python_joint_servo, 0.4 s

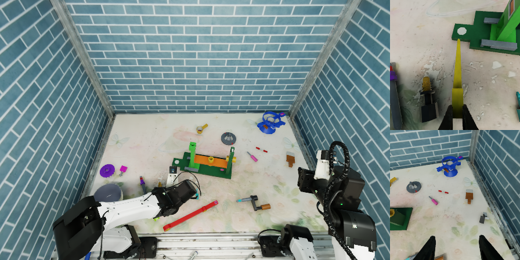R joints -11 29 55 -57 0 0, 188 -343 292, 83 -16 -53, -19 -98 0, 52. L joints -57 74 32 -25 -37 -48, 223 152 77, 68 7 -73, 2 -100 -8, 13. Camera -126 62 903, 64 -1 -77, -1 -100 1
right.servo_j([-0.191, 0.511, 0.955, -1.000, 0.007, 0.001])
right.gripper.move(0.052)
left.servo_j([-0.986, 1.286, 0.562, -0.443, -0.649, -0.834])
left.gripper.move(0.013)

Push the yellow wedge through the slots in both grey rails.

left.servo_j([-1.083, 1.257, 0.354, -0.115, -0.582, -0.731])
left.gripper.move(0.000)
